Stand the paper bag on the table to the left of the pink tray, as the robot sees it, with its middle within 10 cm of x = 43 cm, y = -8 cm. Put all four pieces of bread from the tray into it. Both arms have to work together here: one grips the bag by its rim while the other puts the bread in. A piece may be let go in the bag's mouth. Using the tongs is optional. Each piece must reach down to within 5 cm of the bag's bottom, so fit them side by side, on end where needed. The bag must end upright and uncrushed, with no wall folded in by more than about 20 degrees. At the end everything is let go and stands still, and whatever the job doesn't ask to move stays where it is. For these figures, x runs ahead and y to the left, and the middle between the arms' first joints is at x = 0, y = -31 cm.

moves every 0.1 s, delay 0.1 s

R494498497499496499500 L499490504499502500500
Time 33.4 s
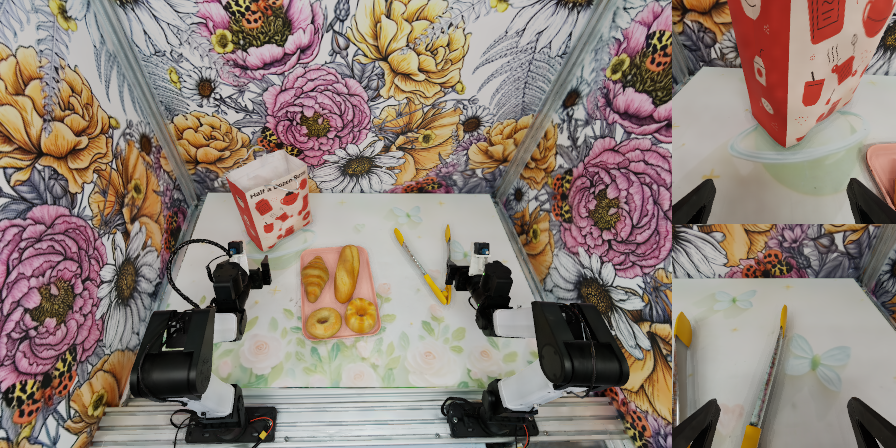C550 R598705388504538592600498497094 L440699387501533594600495501093

R488496495498493498500 L499481508498503500500
R480492491498488496500 L500466514497506499500
R474489489497484495500 L499452519498508499500
R471492488496482495500 L500454517497509500500
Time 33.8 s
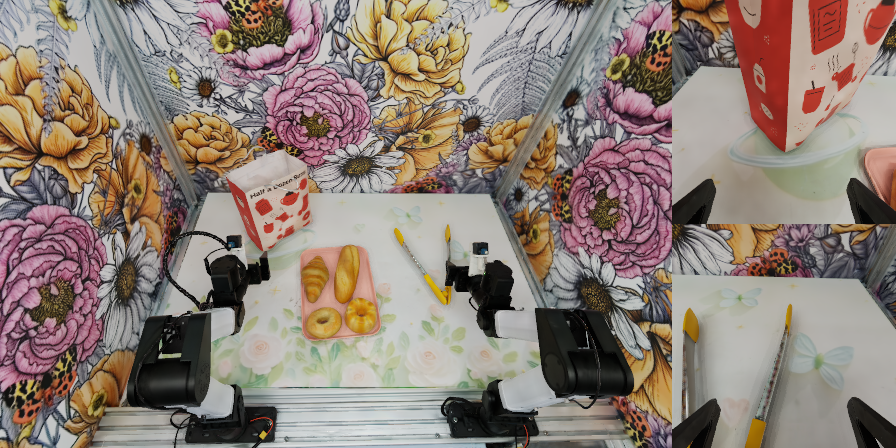C550 R595702386499539592600495503094 L439691392503535594600494499093

R470495487495481495500 L502461514494510500500
R469496487494480495500 L504468511491511500500
R467494487495480494500 L504466511491512499500
R474493491497484496500 L504473507494510499500
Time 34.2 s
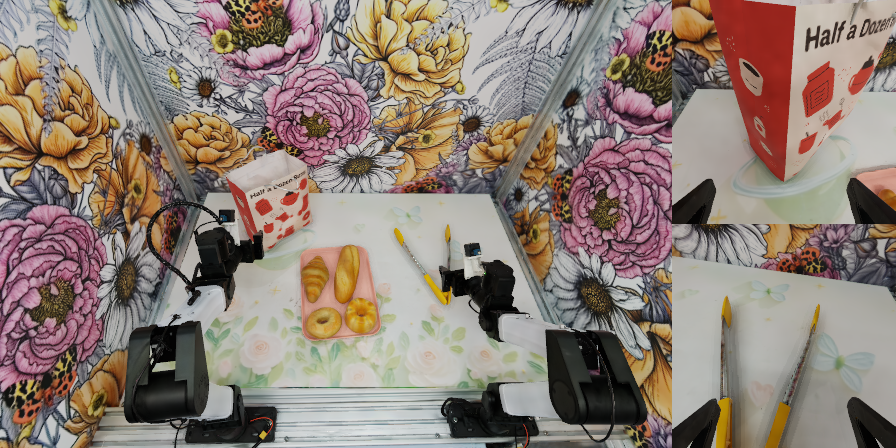C550 R589701382487544589598492518094 L438679398509538592600493493093

R474493491497484496500 L504474507494510499500
R474494490496484496500 L504476508492510499500
R470490488496481495500 L503466513492511500500
R476490491498485496500 L503474510494509500500
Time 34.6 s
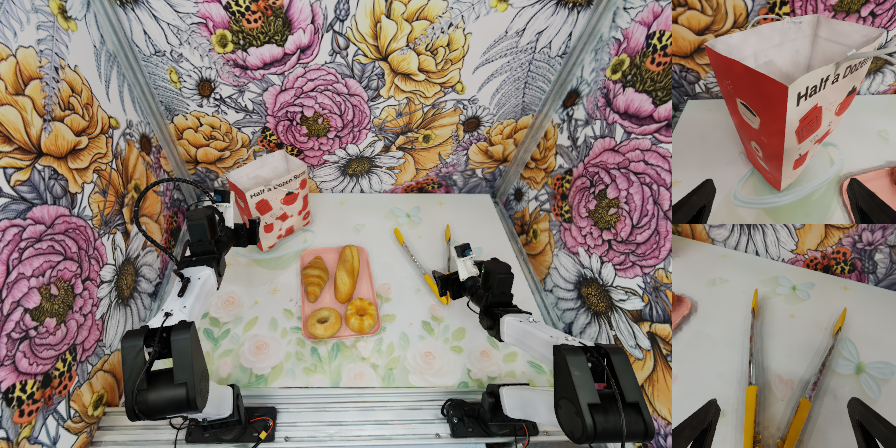C550 R582699380477548585594489532094 L437669402516541590599491486093

R476492490497484496500 L503478510493509500500
R473495488496484496500 L502483511491510500500
R469493487496481495500 L500475518490510500500
R475492490498485497500 L500479512493508500500
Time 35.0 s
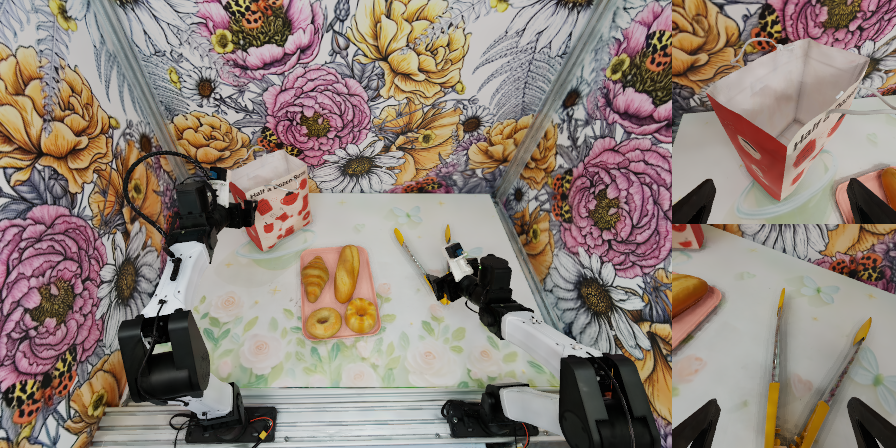C550 R575697377468552579588486545094 L437658408522545587598491480093

R475492490497485496500 L501483514493509502500
R473494488497484496500 L500489519491509503500
R468493487496481495500 L497485529490510504500
R476493489498485497500 L497492519492508503500
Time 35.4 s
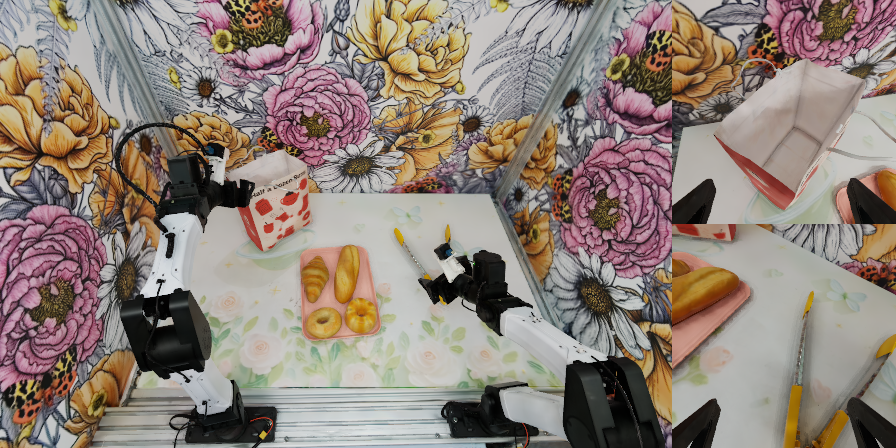C550 R567696374458556571579484559094 L435648418526550583596493474093

R474495488497484497500 L497503517491507504500
R470497486496482496500 L496512520489506505500
R467496486496481496500 L495511528491506506500
R462498485495478495500 L495518525491505506500
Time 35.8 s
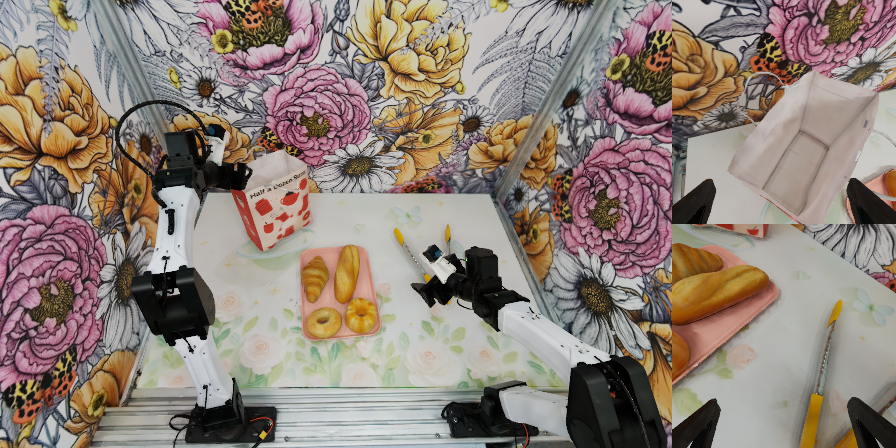C550 R561695371452559565571482569094 L433646426527555579595496470093

R459502482494476494500 L496523516491503506500
R467503485494481495500 L498517507493502505500
R466504484494480495500 L499510501495501503500
R464505483494479494500 L499505497497501502500
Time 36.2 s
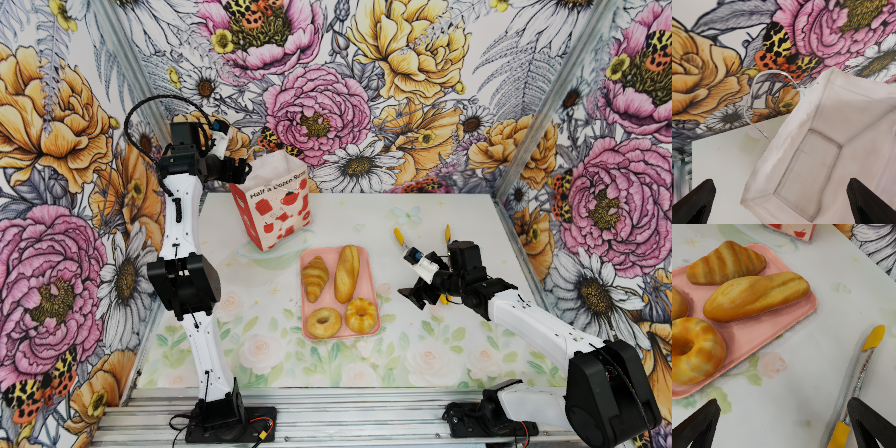C550 R550694368444565552555482582094 L431651433526561575595498469093

R468504485495482495500 L500502498
R465505483495480495500 L500502499
R463505482494479495500
R468504485495482496500
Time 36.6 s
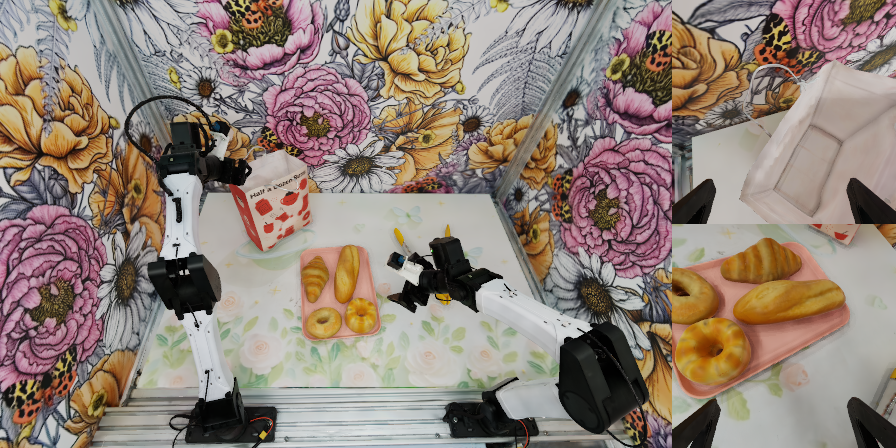C550 R540696365441570539538482591094 L431652432525562574595499469093

R466504484494480496500
R465505481493479495500
R469504484494482496500
R466505481494480495500
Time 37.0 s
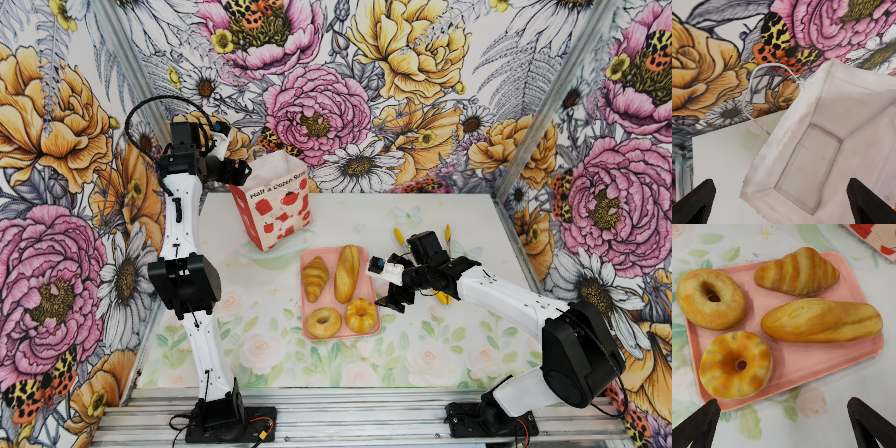C550 R527697362439575523517484597094 L431652432525563574595499468093

R466507478492479494500
R470505481493482495500
R468506479492480495500
R471507478492480494500
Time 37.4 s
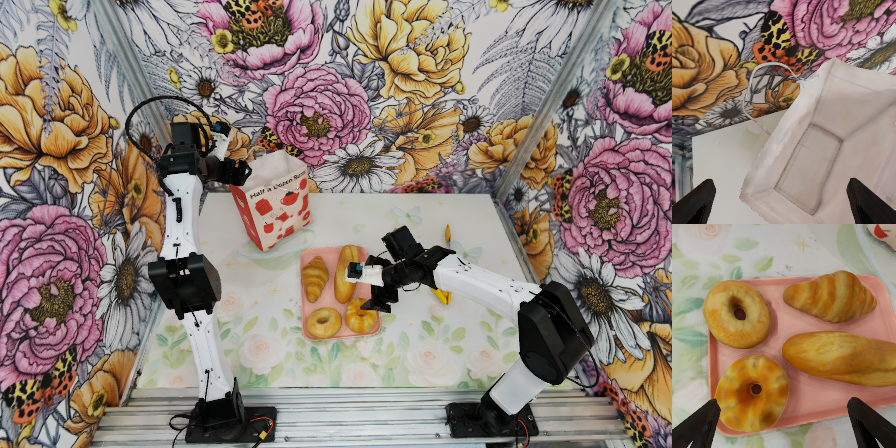C550 R518698360440579512502486599094 L431652432525563573595499468093

R472506480492481495500
R475506479492483495500
R482506478492485495500
R483505481493487496500
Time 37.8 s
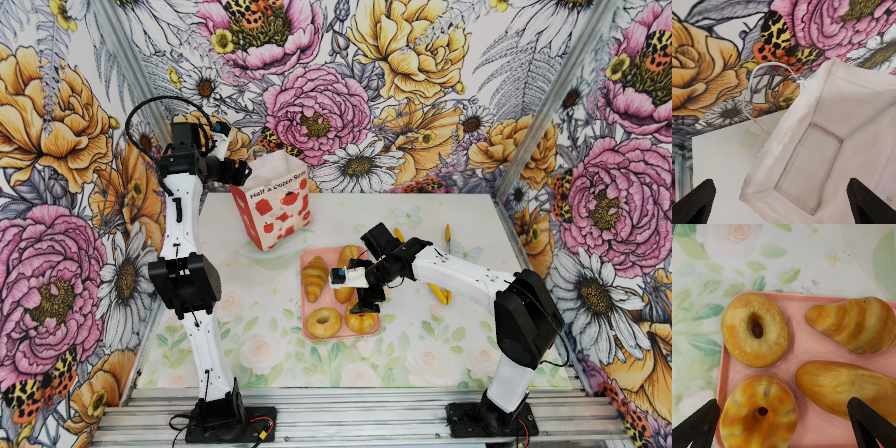C550 R509699357443582500485490598094 L431652432525563573595499468093

R486505482493488497500
R489506483493490497500
R492505485493492498500
R493504485494492498500
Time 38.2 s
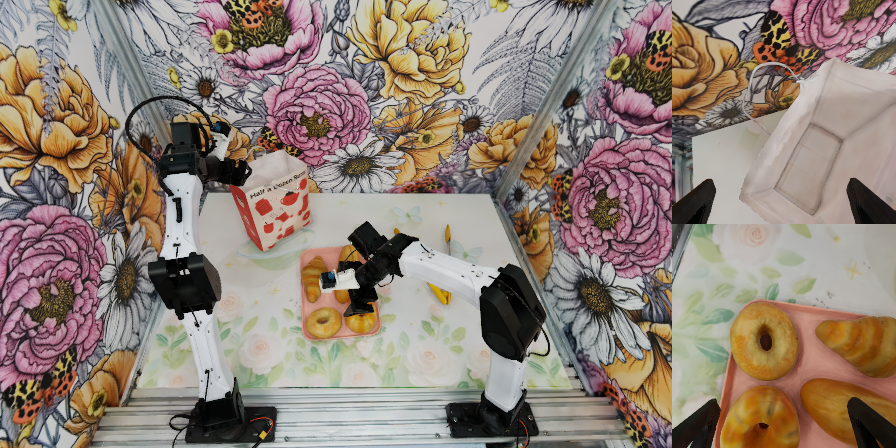C550 R505700355446584494476492597094 L431652432525563573595499468093

R492503486494492498500
R490503486494492498500
R490504486493492498500
R493505485493494498500
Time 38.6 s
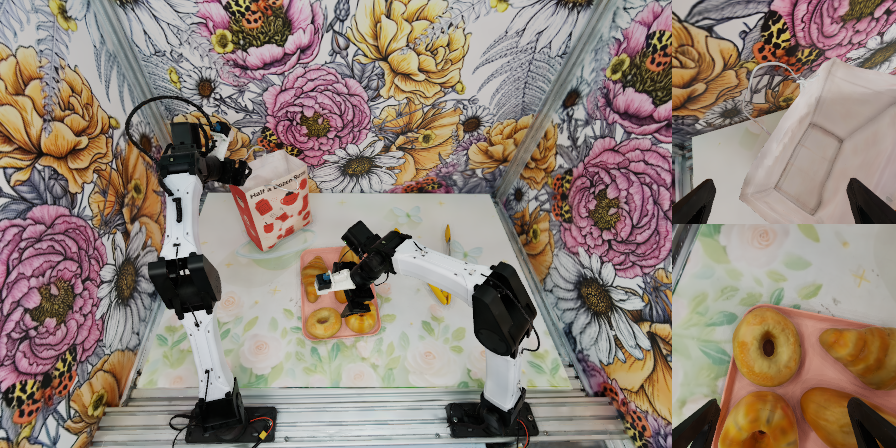C550 R502700355448585490471493596094 L431652432525563573595499468093

R496504486494495498500
R498503487494496499500
R498503489495497499500
R498503490495497500500
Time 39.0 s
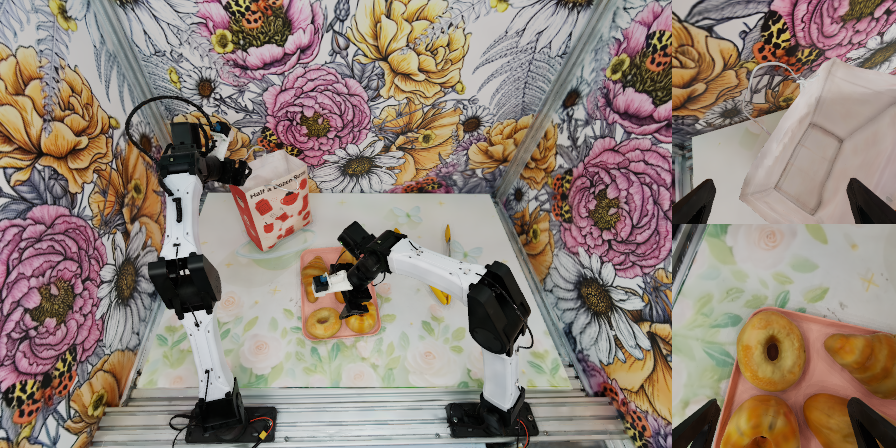C550 R501700353449585488469495595094 L431652432525563573595499468093

R498503490495497500500
R498503490495497500500
R499503491495498500500
R499501493497498500500
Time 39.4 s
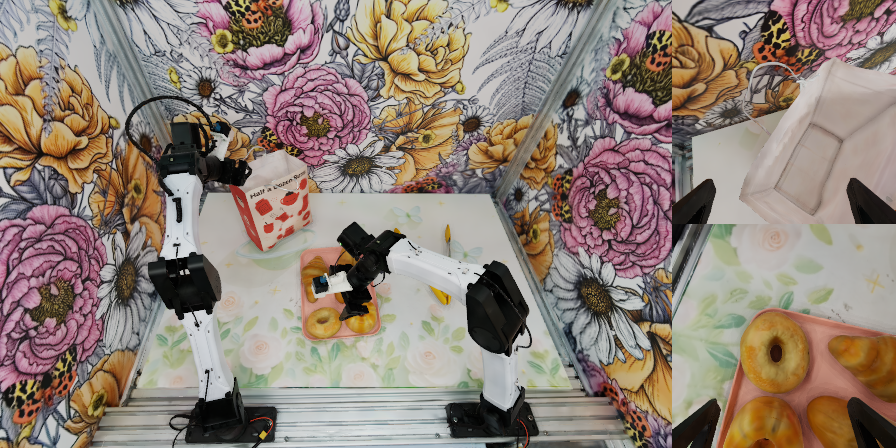C550 R501701352450585485468497595094 L431652432525563573595499468093

R500500496
hold
hold
hold
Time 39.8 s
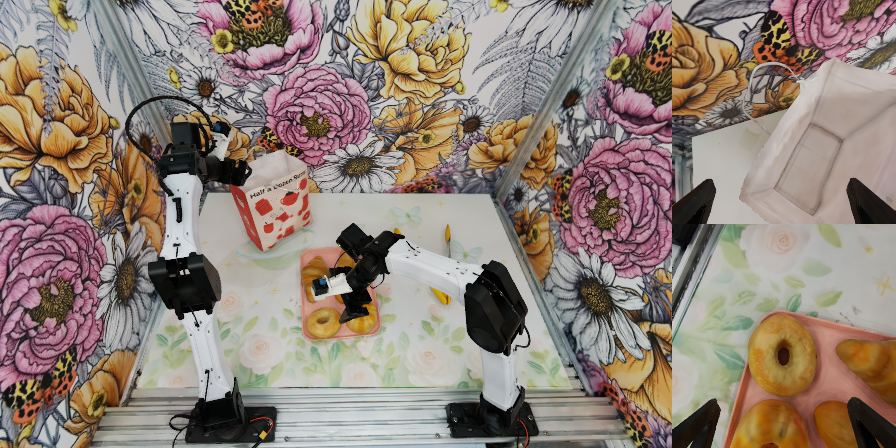C550 R501701351450585483466499594094 L431652432525563573595499468093

hold
L506499497500504500470
L512499493500507500470
L522499487500514500484
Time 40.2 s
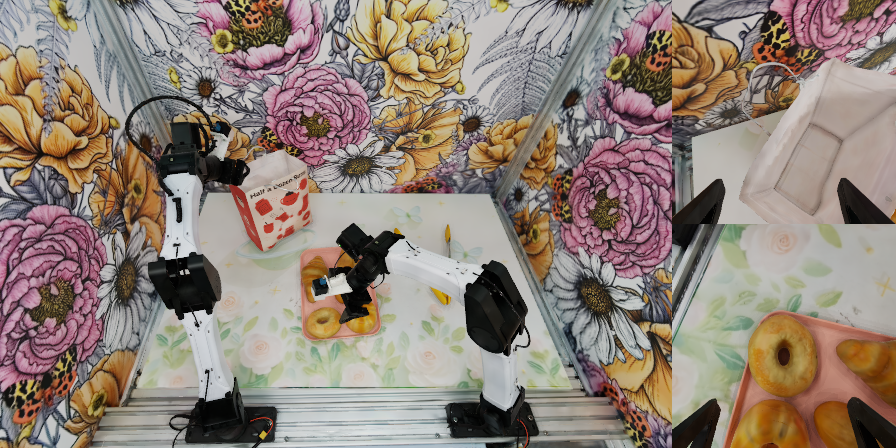C550 R501701351450585483466499594094 L431652432526563573594499467072

L531499481500520500500
L539500474500525499500
L544499469500528499500
L543499467500529499500
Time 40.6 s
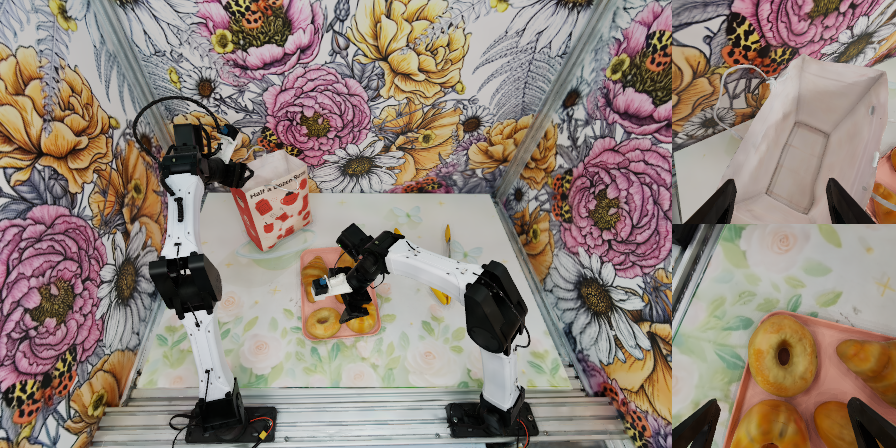C550 R501701351450585483466499594094 L437654430538562568588499453064

L540496466501529500500
L534502472501526500500
L528506479501521500500
L522509485500516500500
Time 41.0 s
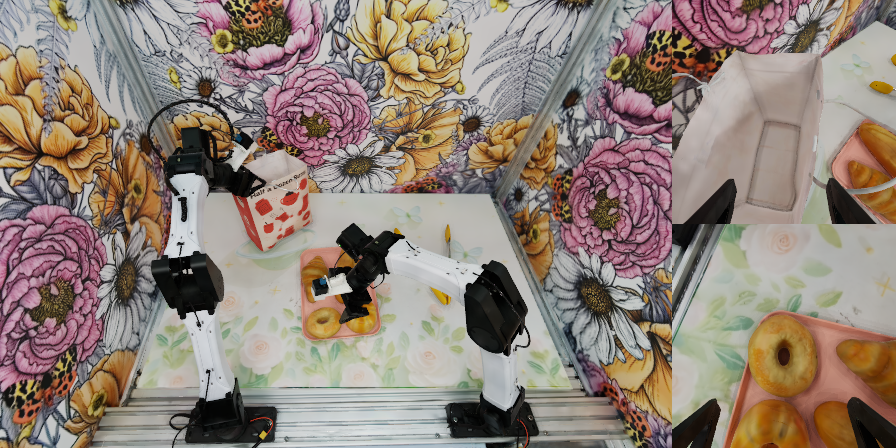C550 R501701351450585483466499594094 L448655423555562557572500431064

L519512491498511500500
L516515495497507499500
L514517498496505499500
L511517499496504499500
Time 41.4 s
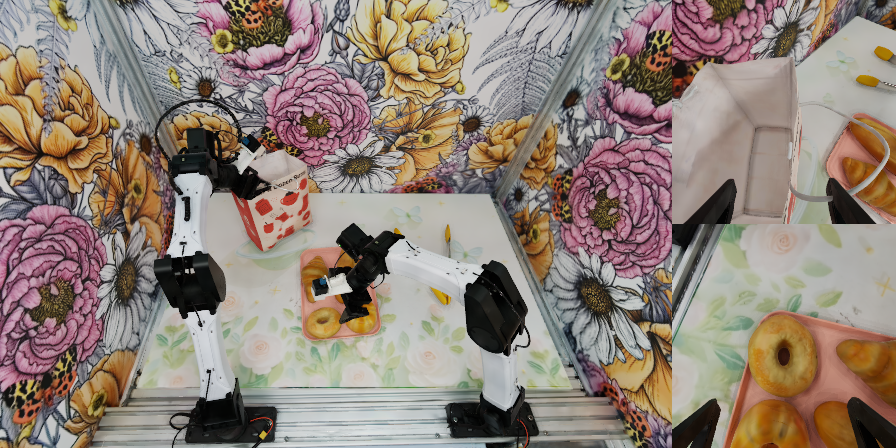C550 R501701351450585483466499594094 L451656422558561554567502426064

L509516501496503499500
L509517502496503499500
L510517502497503499500
L509514502497502499500
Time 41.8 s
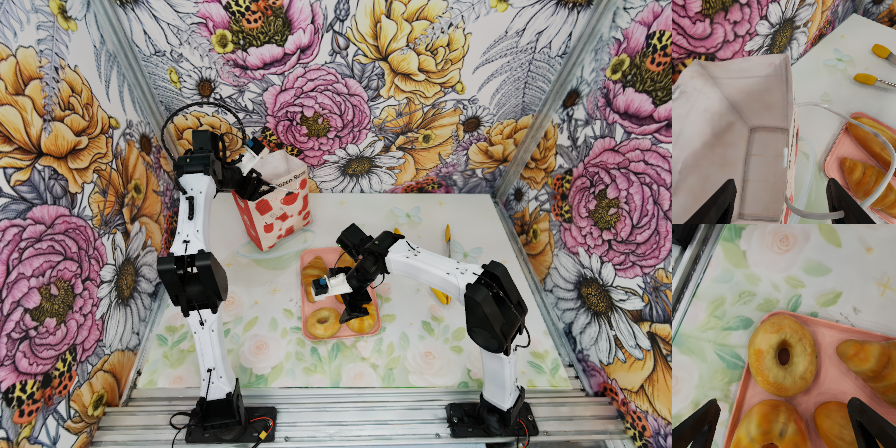C550 R501701351450585483466499594094 L453658423559562552566500425064

L507510500
L505509499498502499500
L504510499497501499500
L504511498497501499500
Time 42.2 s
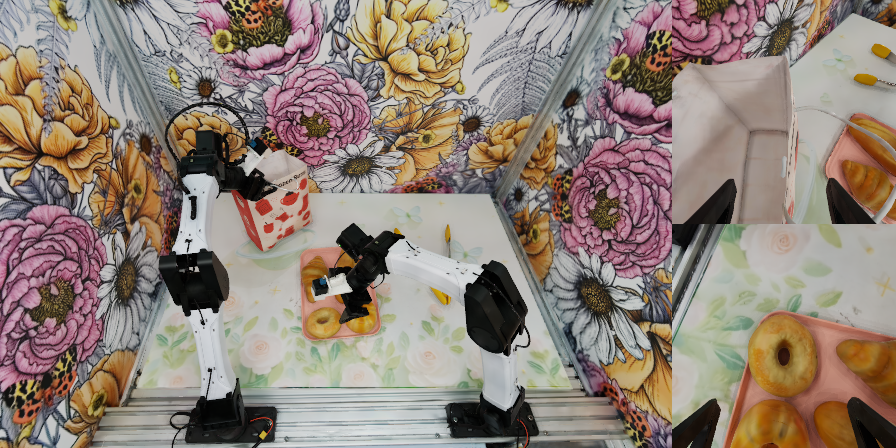C550 R501701351450585483466499594094 L454659424559561553566502425064

L504511497496501499500
L504509497496501499500
L503502498
L502502498
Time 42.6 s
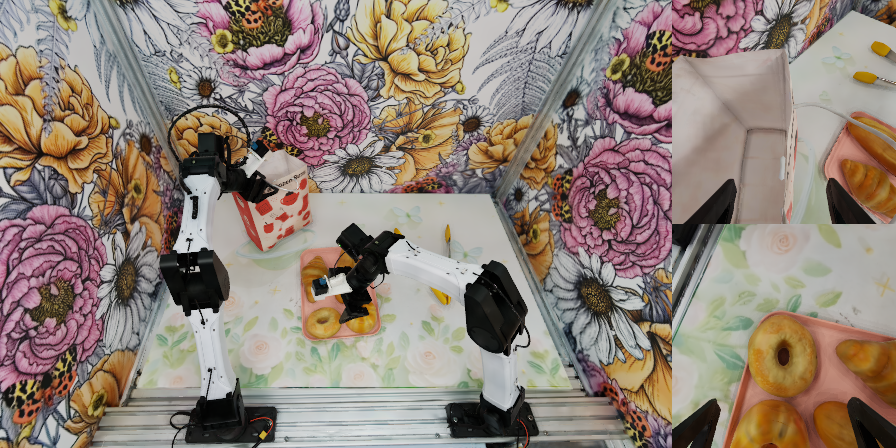C550 R501701351450585483466499594094 L455661424559562551565500424064

L501501498
hold
L500498499
L500498500
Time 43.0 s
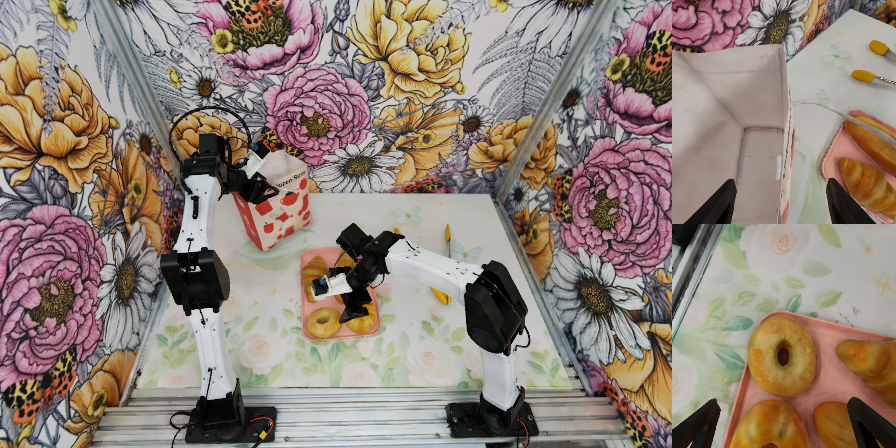C550 R501701351450585483466499594094 L455662423560563550565498424064

L500498500
hold
hold
hold
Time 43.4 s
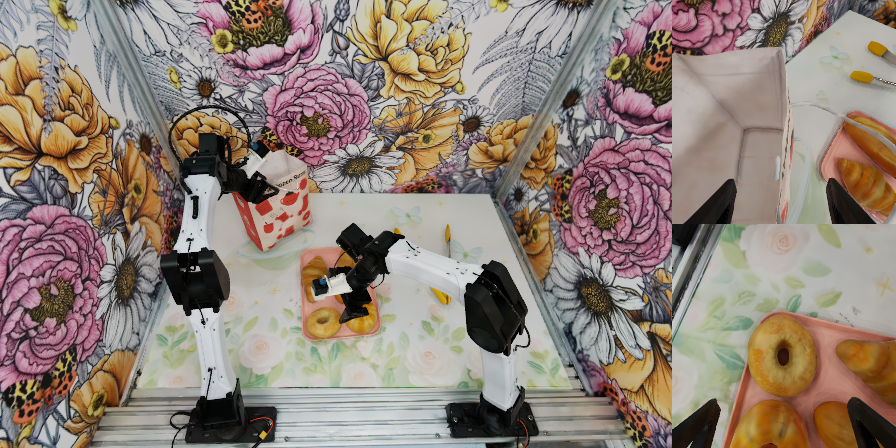C550 R501701351450585483466499594094 L455661423560563550565498424064

L500500500501500500495
L500500500500500500495
L499501500500500500492
L499500500501500500492
L500500500500500500492
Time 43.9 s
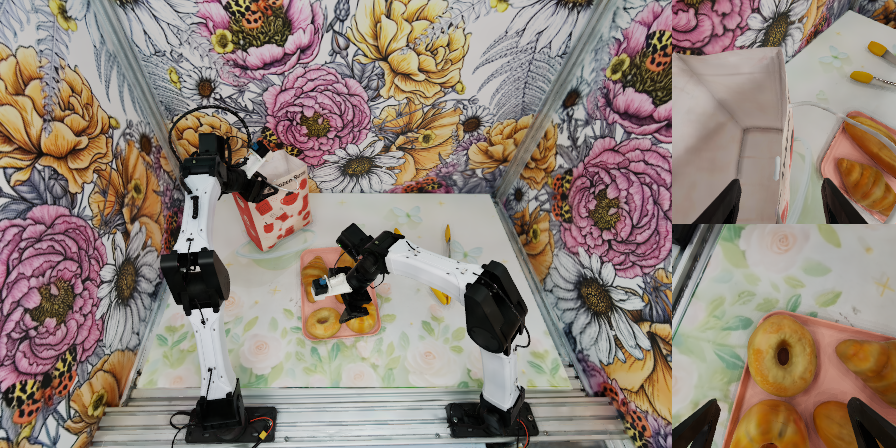C550 R501701351450585483466499594094 L455661423560563550565498424055

L500500500500500500492
L499498500501500500492
L499499500501500500492
L499499500501500500492
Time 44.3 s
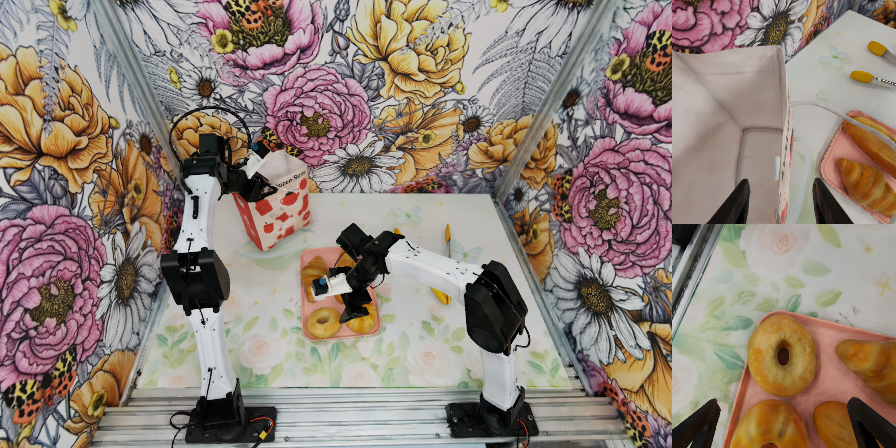C550 R501701351450585483466499594094 L456662423560563549565498424044

L500498500501500500492
L500497500501500501492
L500496500501500500492
L499496500501500500492
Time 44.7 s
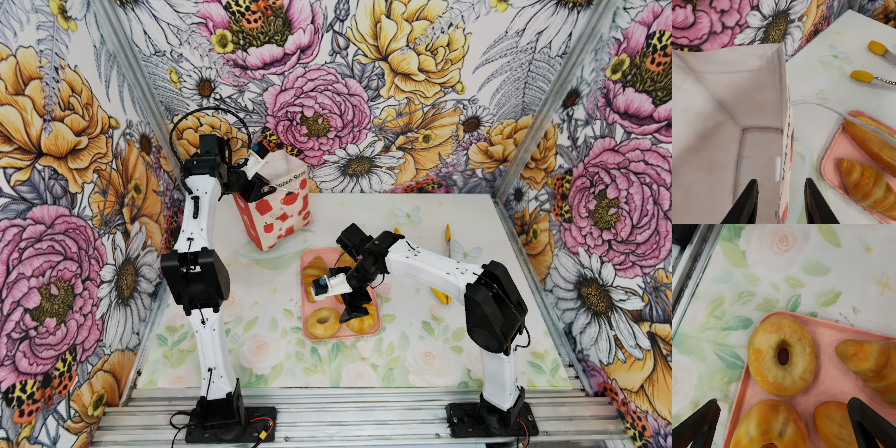C550 R501701351450585483466499594094 L456662424560563549565498424032

L500496500501500500492
L500496500501500500492
L500497500501500500492
L500497500501500500492
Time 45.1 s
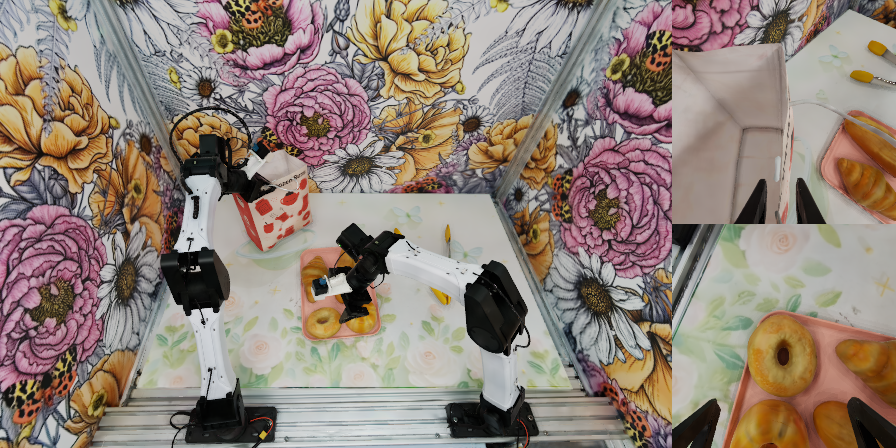C550 R501701351450585483466499594094 L456662424560563549565498424020

L500497500501500500492
L500497500501500500494
L500497500501500500495
L500497499501500500495
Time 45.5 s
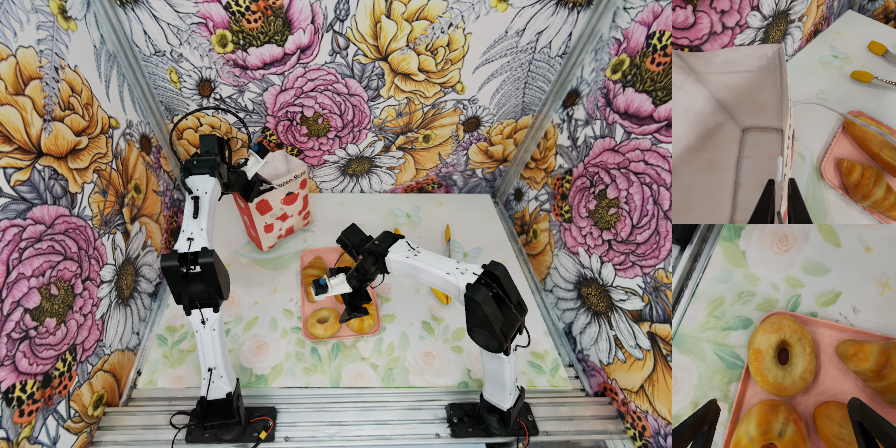C550 R501701351450585483466499594094 L456662424560563549565498424008

L500497499500500501495
L500498499
L500498499
L499502500
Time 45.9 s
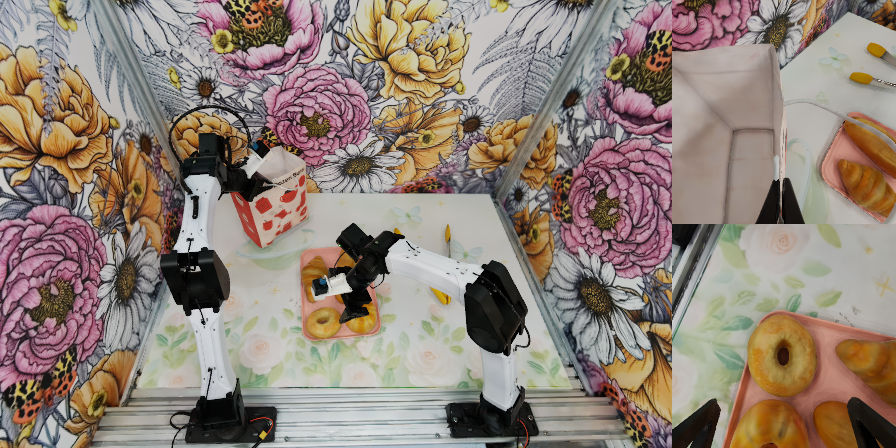C550 R501701351450585483466499594094 L456661424561562550564498424003

L499503499
L499502500499500501506
L499502500
L499502501
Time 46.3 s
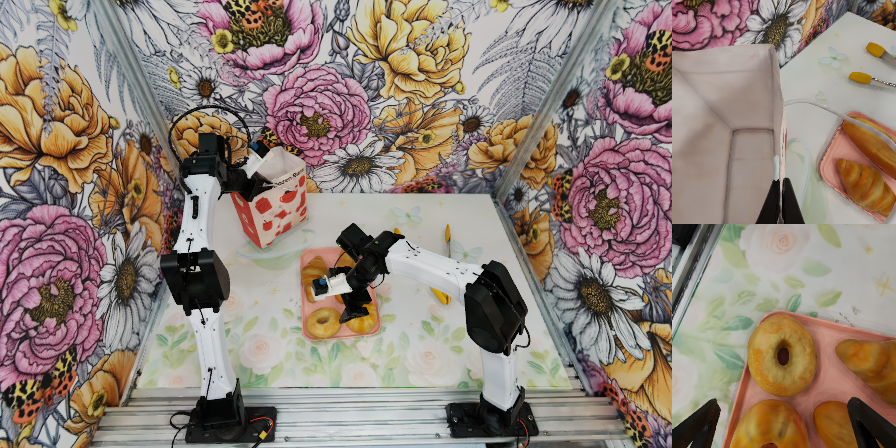C550 R501701351450585483466499594094 L456661423561562550565498424003

L499506501
L499506501
L499506502
L500505501
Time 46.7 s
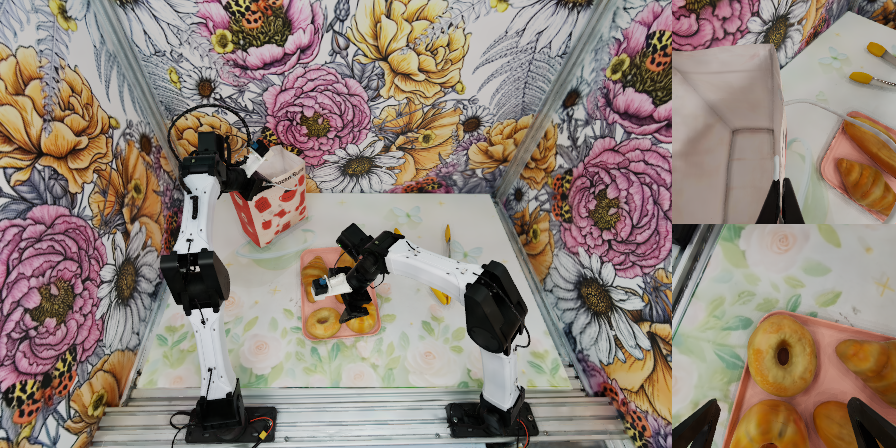C550 R501701351450585483466499594094 L456660423560562550564499424003

L500505501
L499498495
L498491488
L498486483499494499500
L499481478499489498500
L499477480501483497500
L497474486503479497500
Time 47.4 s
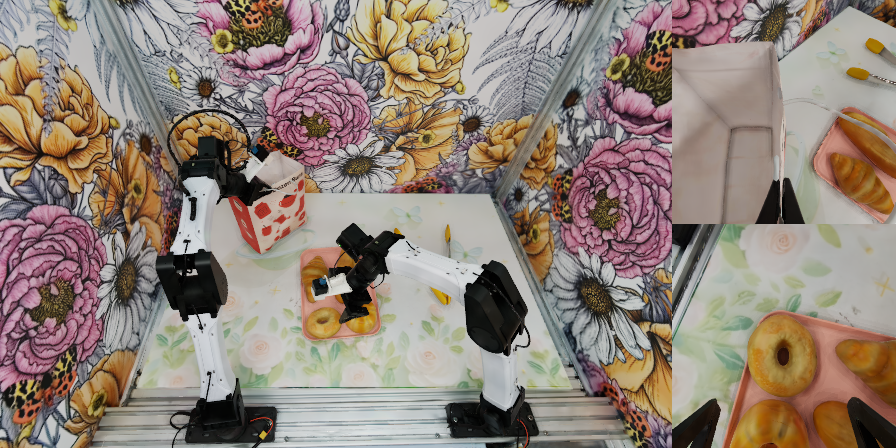C550 R501701351450585483466499594094 L455662418558565549568495427003

L498476495504477497500
L500479499505476497500
L498480501505475496500
L497480499505474496500
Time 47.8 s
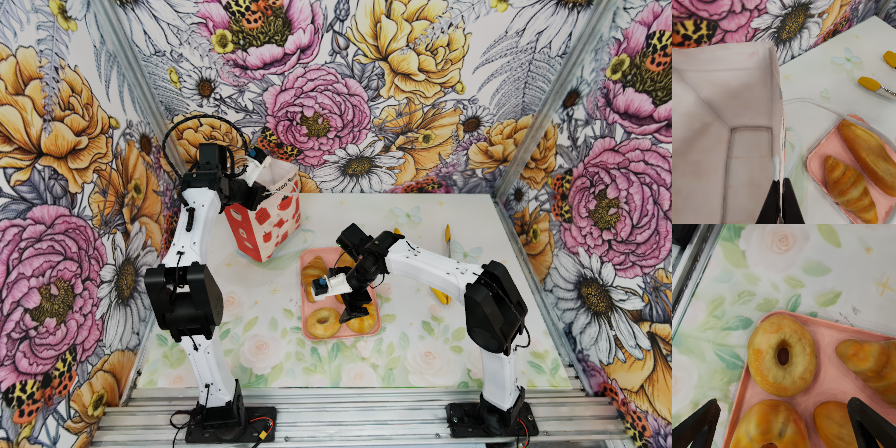C550 R501701351450585483466499594094 L455661414548566558581492441003

L495477500505473496500
L495477499505473496500
L494482498506474496500
L494487496506477496500
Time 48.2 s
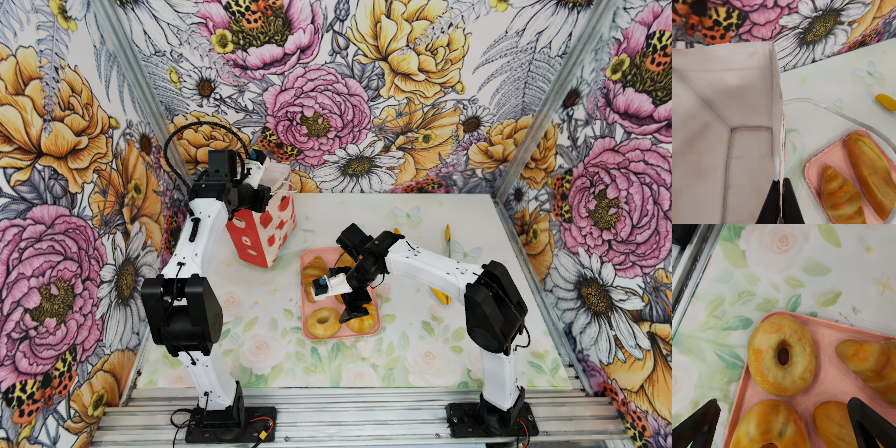C550 R501701351450585483466499594094 L456661413534566567592490463003

L493488496506481497500
L493489498506486498500
L493491499505490498500
L494494498505493499500
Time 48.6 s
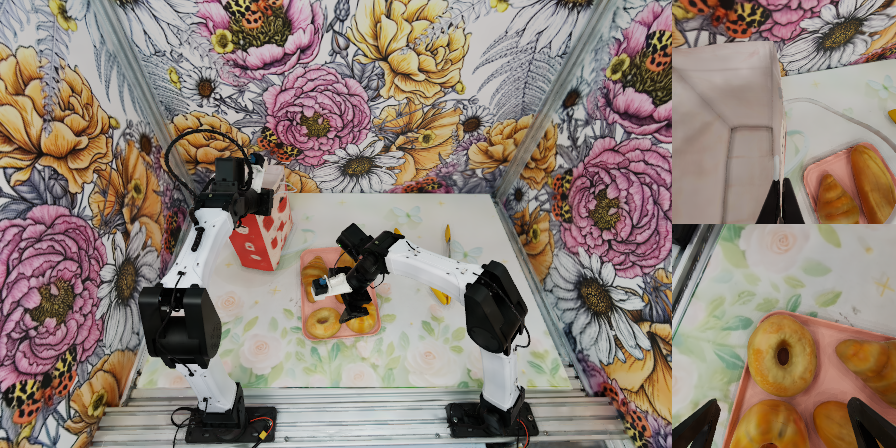C550 R501701351450585483466499594094 L456662411527565571596490473003

L496496497504495499500
L497497495504495499500
L498497496503496499500
L498496496502496499500
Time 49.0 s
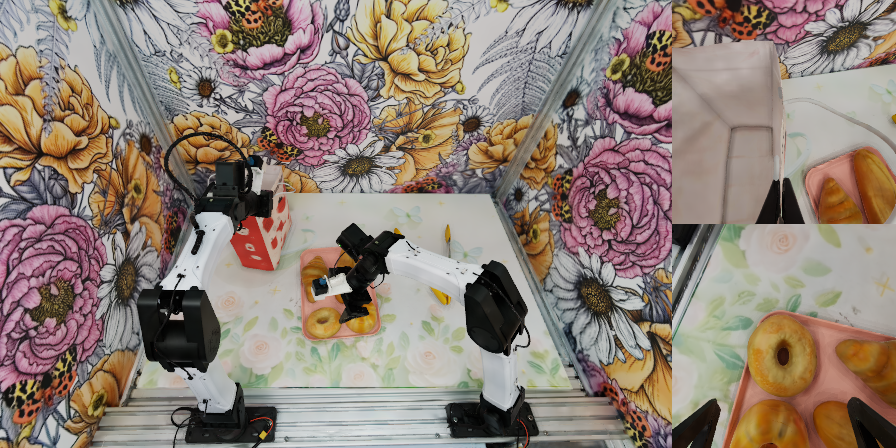C550 R501701351450585483466499594094 L455663411525564573596490475003

L498496497502497499500
L498496497502497499500
L498496497502497499500
L498496496501497499500
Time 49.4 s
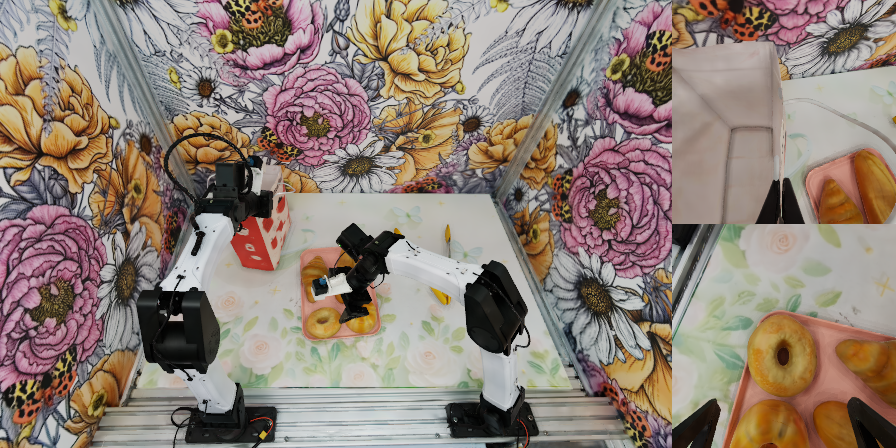C550 R501701351450585483466499594094 L455662411525563574597490476003

L499496497
L499497498
L500497498
L500496498
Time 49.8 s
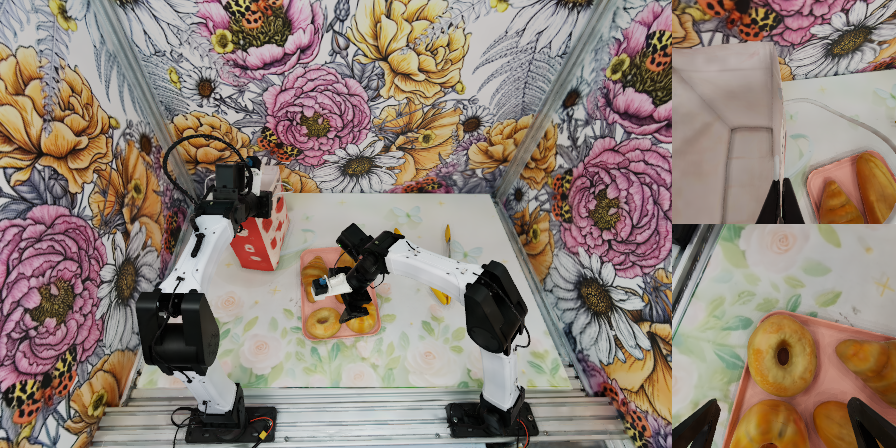C550 R501701351450585483466499594094 L454662411523563575597490479003

L501497499
L501497499
L501497500
L501497500
L501497500
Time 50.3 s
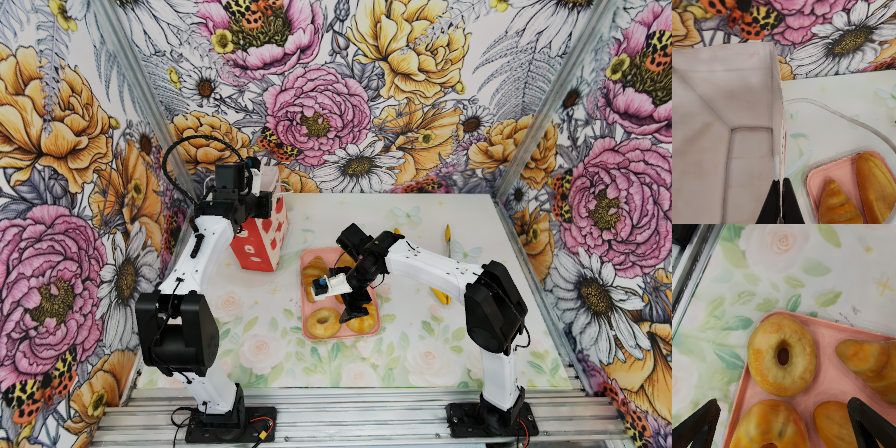C550 R501701351450585483466499594094 L454662410522563574597489480003

L501497500
L501497500
L501497501
L501498501
L501498501
hold
L500498501
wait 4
L500498501501500500540
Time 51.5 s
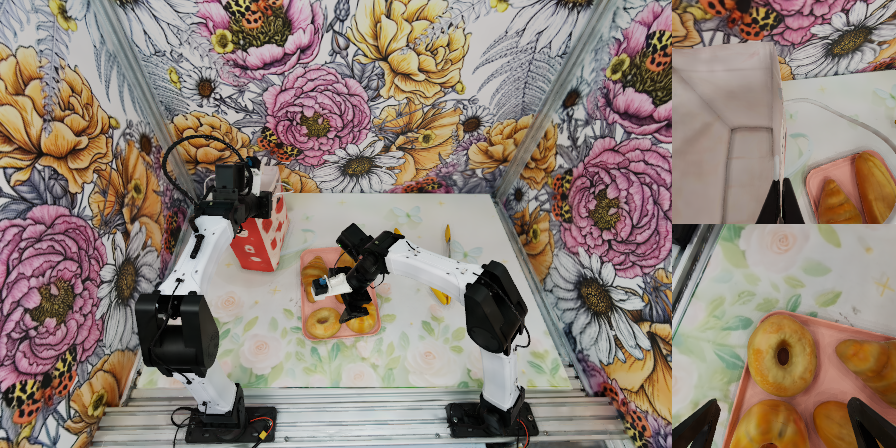C550 R501701351450585483466499594094 L454662410523563574597490479003

L500498501501500500540
L500498501501500500540
L500498501501500500529
L500499501501500500521
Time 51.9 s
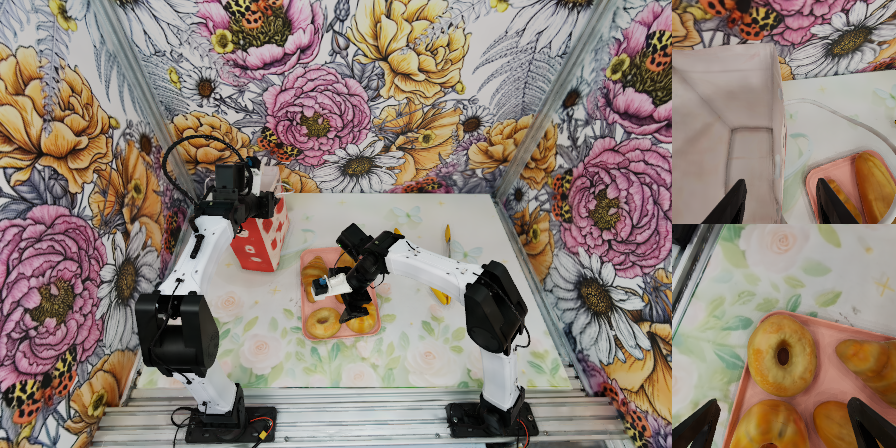C550 R501701351450585483466499594094 L454662410523563574597490479057

L500499501501500500507
hold
hold
hold
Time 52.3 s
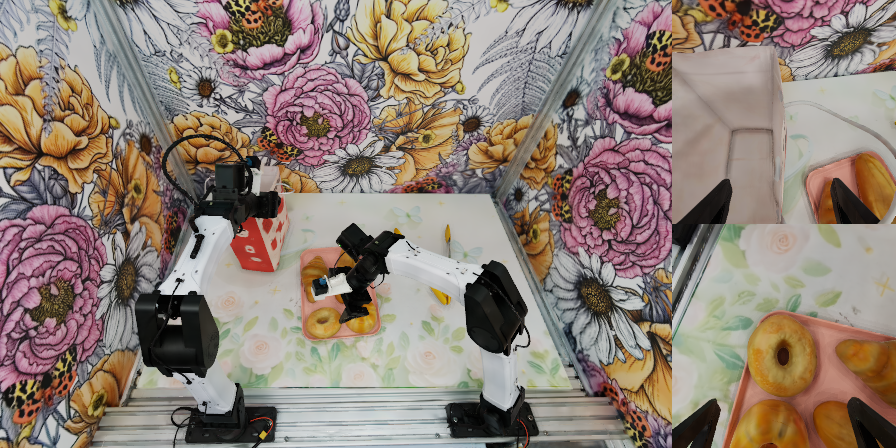C550 R501701351450585483466499594094 L454662411523562575597490479070

hold
hold
R495509498499501500500 L499493495
R491518496 L498485491
R485531493499502500500 L491476487499500501500
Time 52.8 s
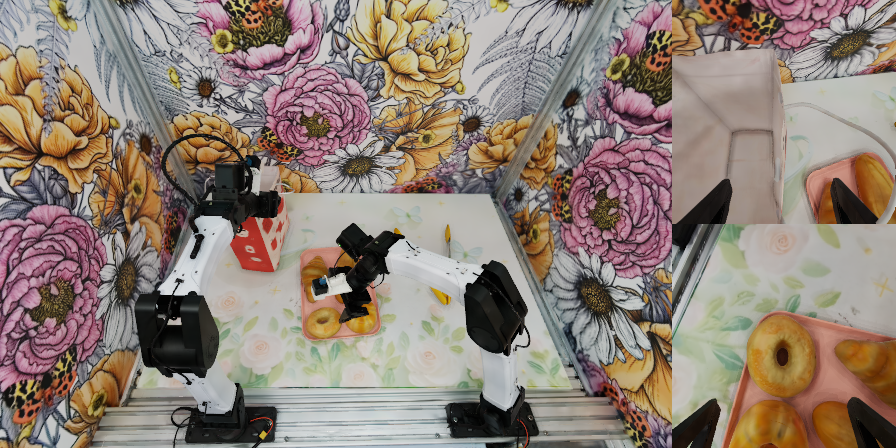C550 R500701351449585483466498594094 L454661410523562575597490479070

R482542489498503499500 L485471485498499502500
R485534491499503499500 L488480487497499502500
R487524496 L475497492494496505500
R488514501501502501500 L465513497490495507500
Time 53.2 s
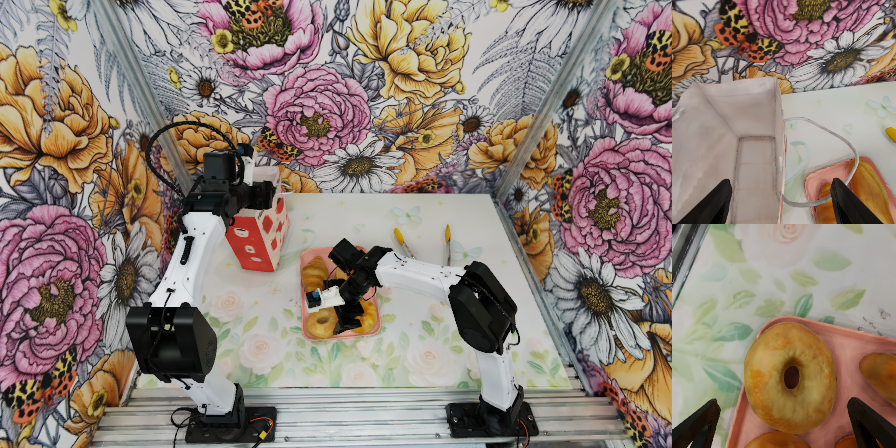C550 R497712347451585482467501594094 L452649408522558578597491479070

R489512501 L456520502488493509500
R490516498 L451525505489492509500
R491516497 L451535505488492508500
R492515496 L454539504487493507500
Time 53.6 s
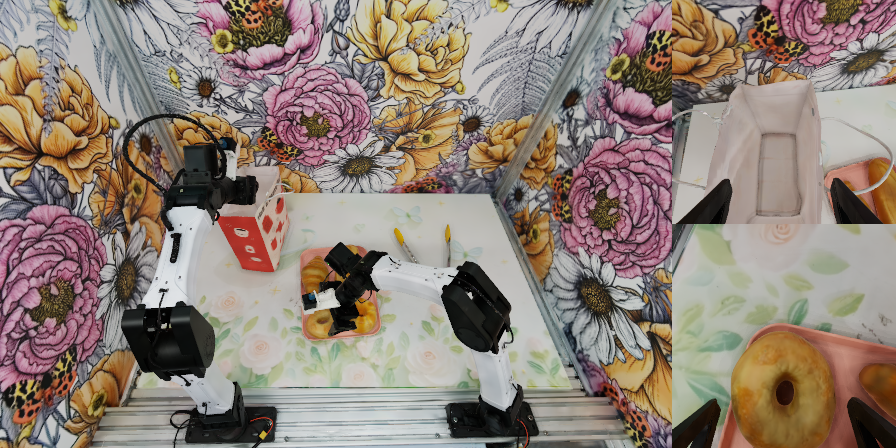C550 R494715348450585483468500595094 L440647408513561578599496486070

R494512497 L466533503489495506500
R495510500 L473532506491497504500
R496509502 L478531506493498502500
R496509503 L478532508493498501500
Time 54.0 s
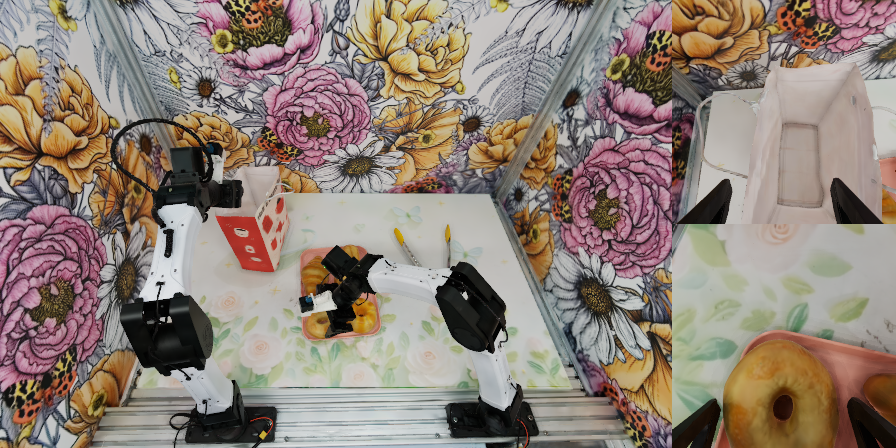C550 R492717348449585483468499595094 L431652409507565575600500491070

R496505504 L482531508494498500500
R495502507 L490532510494499500500
R494500508 L496531511494500500500
R495501509 L498533512494501499500
